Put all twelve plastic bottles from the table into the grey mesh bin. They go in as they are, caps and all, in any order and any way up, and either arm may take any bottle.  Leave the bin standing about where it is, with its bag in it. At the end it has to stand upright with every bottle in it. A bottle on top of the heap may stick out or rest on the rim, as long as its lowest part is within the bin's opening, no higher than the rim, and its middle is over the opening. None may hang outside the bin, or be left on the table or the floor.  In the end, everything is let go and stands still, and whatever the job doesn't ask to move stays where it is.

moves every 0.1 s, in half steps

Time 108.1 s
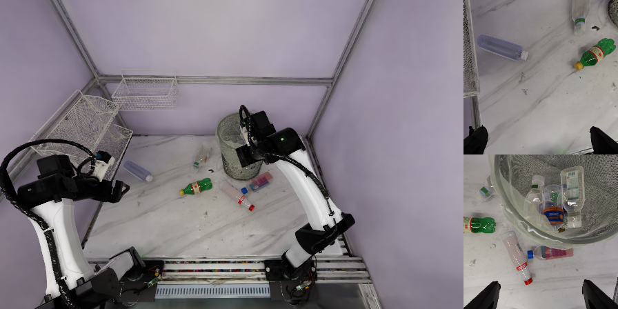C550 R518639363487583555590486541077 L399649337515580558597500476092

R461616406475474469500
R449640440474470471500
R441648465475468475500
R442644500482470481500
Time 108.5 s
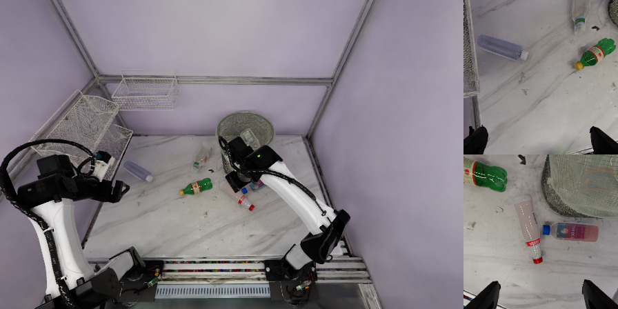C550 R511658352493591540581482556077 L399649337515580558597500476092

R439646524485468484500
R446640544489472485500
R451628550493472486500
R467600541495480488500
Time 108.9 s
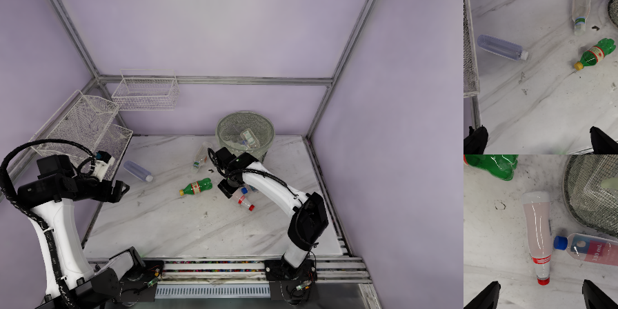C550 R504680356498595530571480568077 L399649337515580558597500476092

R483584529493486488500
R495554513494490490500
R501534502496494493500
R507520496497496495500
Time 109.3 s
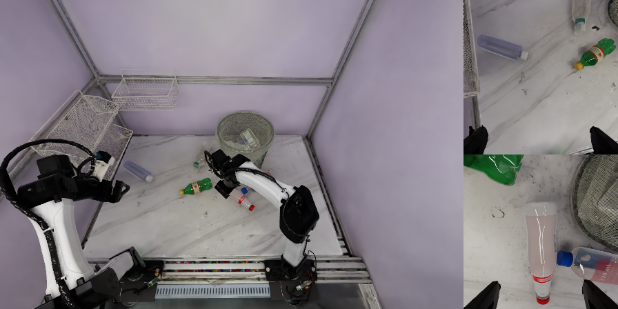C550 R500689360499596529566479572077 L399649337515580558597500476092

R510518494497496495500
R510518492495498495500
R510516492495498495500
R510512494497498495500
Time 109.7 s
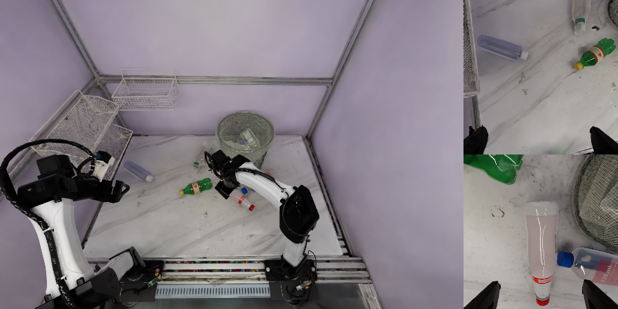C550 R500690360499596529566479572077 L399649337515580558597500476092

R507510496
R505506497
hold
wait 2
R490538531505502505500
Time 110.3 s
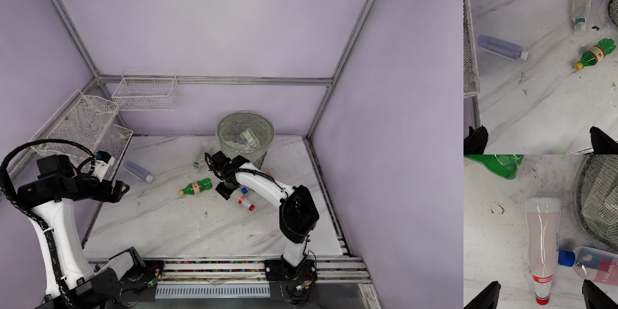C550 R501691359500596528565479573077 L399649337515580558597500476092

R479574563512502509500
R484606564510502509500
R487616552507500506500
R494588525501498502500
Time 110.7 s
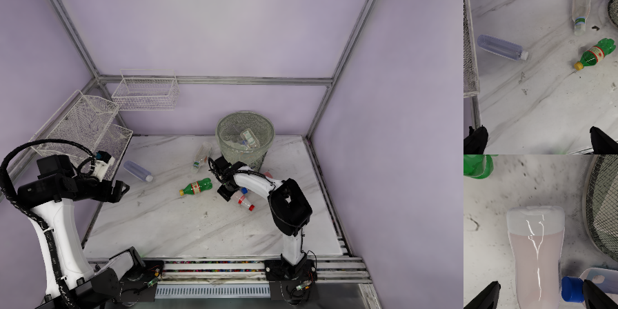C550 R502706365501596528566478572077 L399649337515580558597500476092

R497560512498498500500
R494528507500498502495
R493512504501500502495
R493506502501500504490
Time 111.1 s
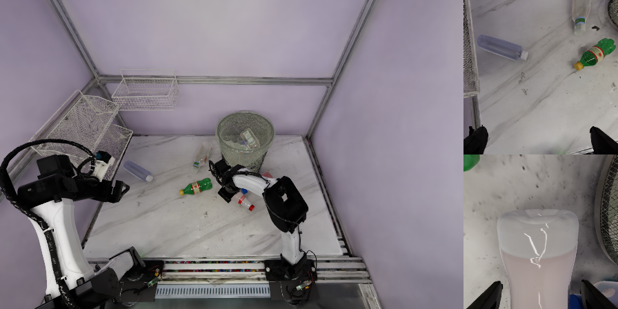C550 R502713366502596528565478572073 L399649337515580558597500476092

R496504501500500502490
R496504501500500502490
R496504501500500502490
R496504501500500502490
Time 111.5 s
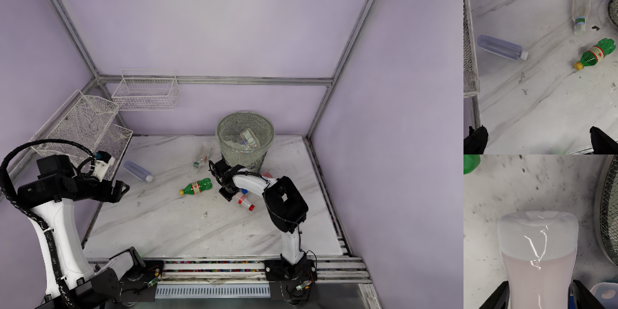C550 R502713367501596528565478572056 L399649337515580558597500476092

R496504499500500502490
R498504500498500501490
R498504500498500501490
R498504500500500500490
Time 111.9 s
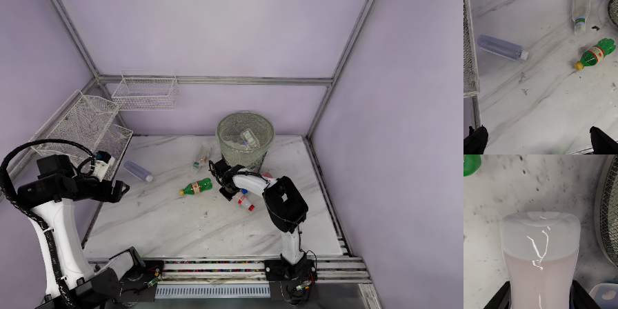C550 R502713367501596528565478572053 L399649337515580558597500476092

R500502500500500500495
R500502500500500500495
R500502500500500500495
R500502500500500500505
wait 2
R509456488495500497500
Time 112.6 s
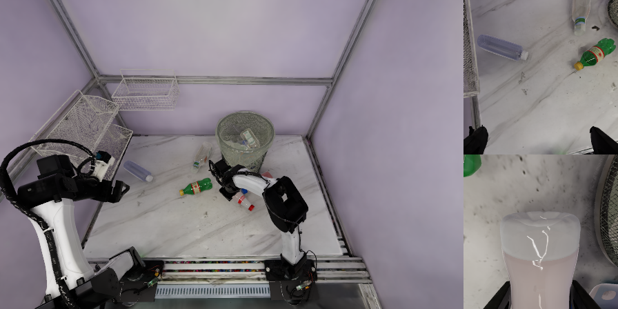C550 R502713367501596528565478572053 L399649337515580558597500476092

R518410476491498494500
R510372469495496497500
R496342472503492503500
R486328464510486511500
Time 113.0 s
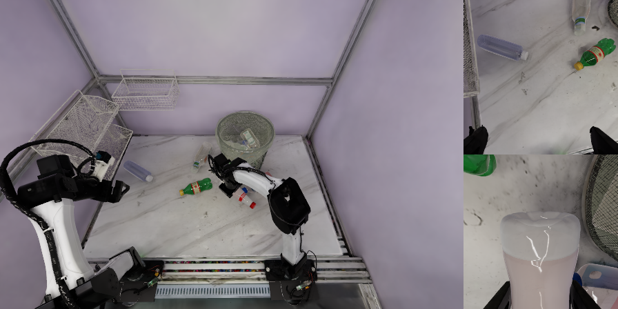C550 R502701365502597525565480574053 L399649337515580558597500476092

R482326455513484514500
R478324445517478516500
R479322443520478517500
R484308455530478520500
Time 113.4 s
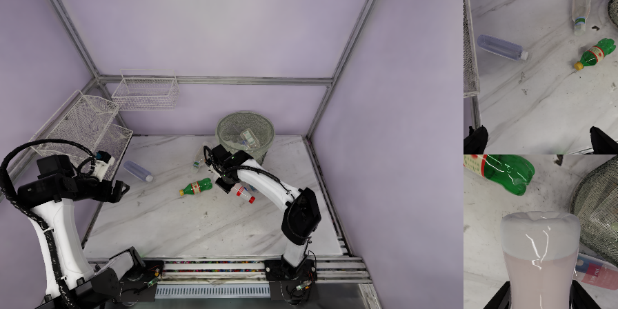C550 R498682360493595531560480577053 L399649337515580558597500476092

R490296467537480524500
R499288494548486524500
R510286517556494524500
R526286545565504522500
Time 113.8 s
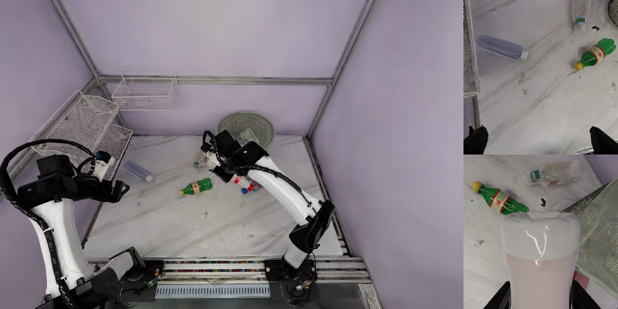C550 R494654360477585547557472577053 L399649337515580558597500476092

R540288565569514519500
R558294584572524518500
R572298602576532517500
R579322616569542519500
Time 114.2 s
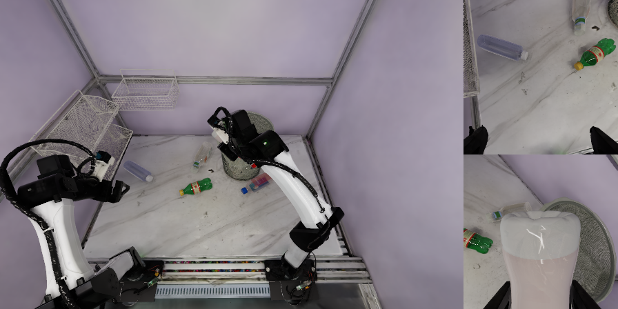C550 R500624374476561576568454558053 L399649337515580558597500476092

R577342622565546520500
R575372631554548534500
R573392633546548546500
R568446628529546557500
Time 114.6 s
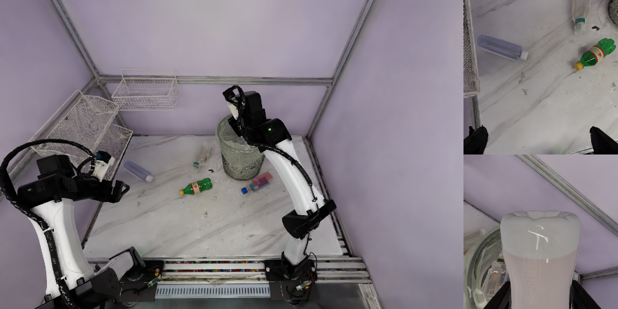C550 R511613396490543590583454531053 L399649337515580558597500476092

R559490619515542563500
R545538587496534559500
R530570563481526553500
R510580533475518545500
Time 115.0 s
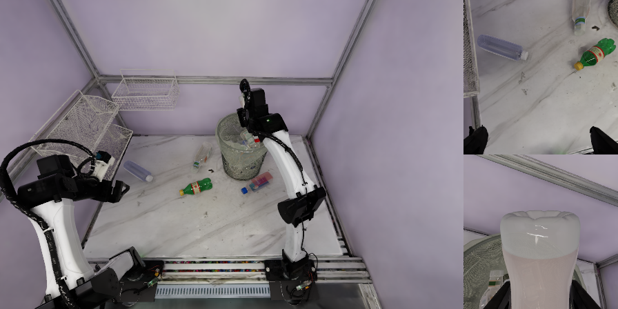C550 R520625412497547588596476516053 L399649337515580558597500476092

R498584516470514540500
R488584505468512538500
R481584502466510539500
R475582502468510539500
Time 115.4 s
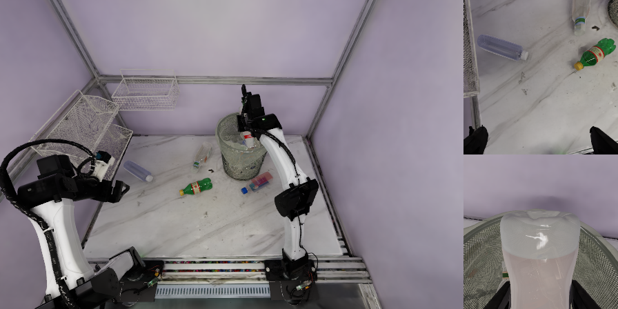C550 R518640415494561579599492514053 L399649337515580558597500476092

R468578503468512539500
R462570505472512540500
R455566508472512540500
R454554509476512539500
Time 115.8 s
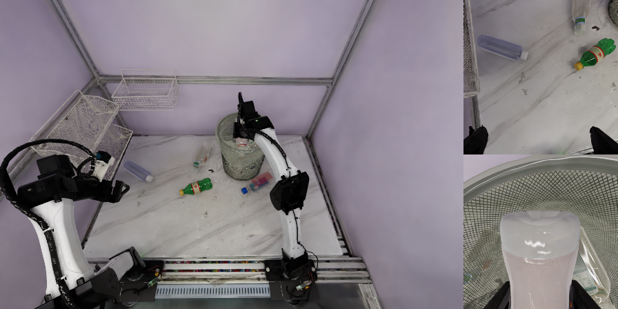C550 R513659417486574566599511508053 L399649337515580558597500476092

R456542512481512536500
R469528511488512526500
R481516510494510517500
R490494508500508510519
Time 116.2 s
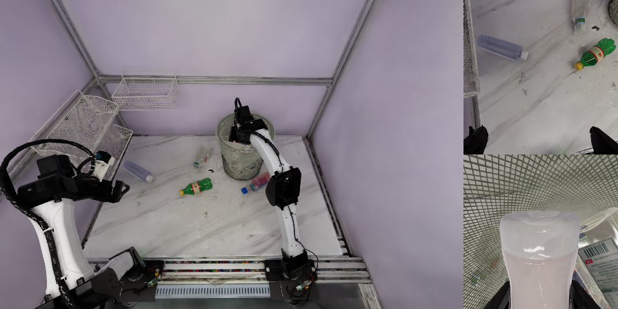C550 R508672419480580556597523501056 L399649337515580558597500476092

R495474505504504507519
R495468503507504506513
R498466501507502504500
R500468502507502504500
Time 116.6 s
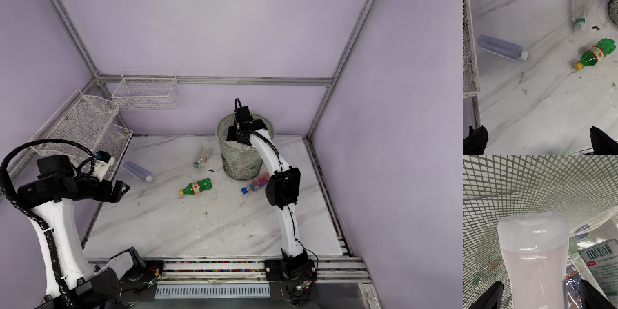C550 R508672419480580556597525500071 L399649337515580558597500476092

R500468502507502504500
R509436480508498500500
R521408456509494498500
R532378436512488495500
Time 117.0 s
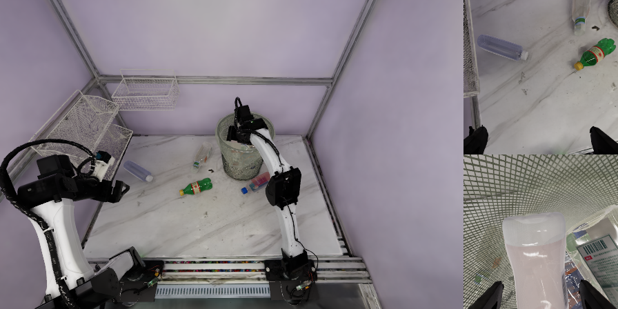C550 R508671418480581556597525499071 L399649337515580558597500476092

R542352422516484494500
R547346417521476489500
R549358415521472482500
R551382409520462470500
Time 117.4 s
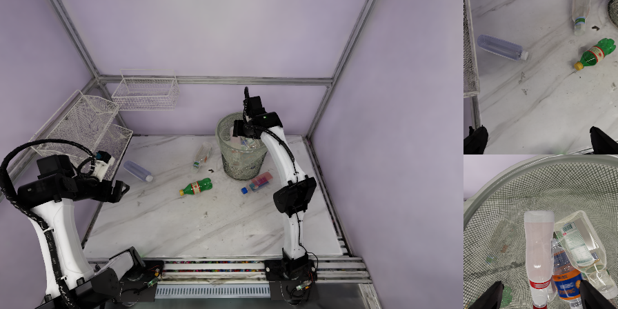C550 R515648407477576561597520512071 L399649337515580558597500476092

R552402406518454459500
R541432424515458463500
R532454444511466470500
R520478468507478479500
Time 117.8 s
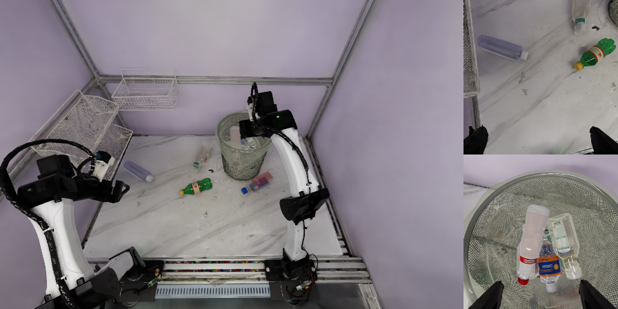C550 R520637398477574564596504529071 L399649337515580558597500476092

R511496480501488486500
R508498485500492492500
R508498485499496496500
R507496487
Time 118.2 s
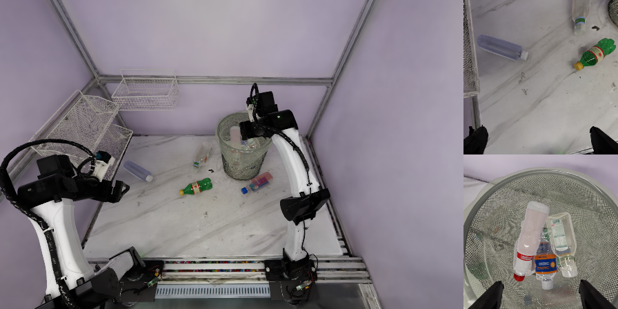C550 R520637397478575563595501533071 L399649337515580558597500476092

R507496489
R507494489
R504494491
R504492493
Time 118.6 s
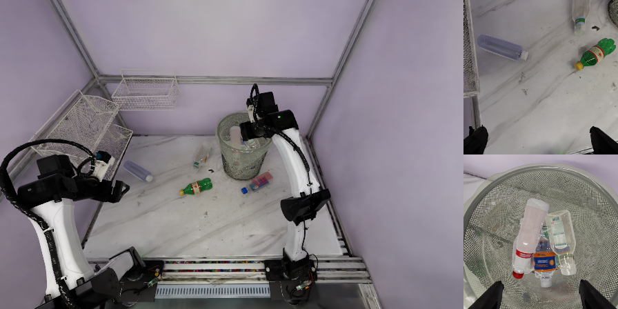C550 R521638396478575562594500533071 L399649337515580558597500476092

R501492494
R500494498
hold
hold
